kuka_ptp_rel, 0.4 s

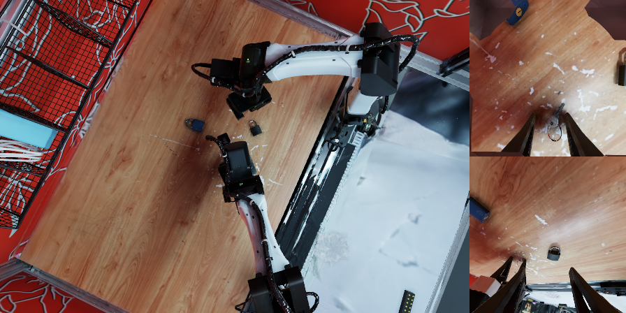R joints 19 105 80 -65 -15 51, 299 -159 83, -10 24 -97, -55 -82 -14, 63. L joints -49 110 66 -26 -3 -8, 274 -4 14, 28 -23 -93, -65 -76 0, 45. Camera 251 39 872, 3 -7 -100, -90 -43 0

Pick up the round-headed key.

R: GRIP(63.7)
L: PTP_REL {A1 -0.86, A2 -0.12, A3 0.31, A4 -0.16, A5 -0.40, A6 -0.44}
L: GRIP(17.4)
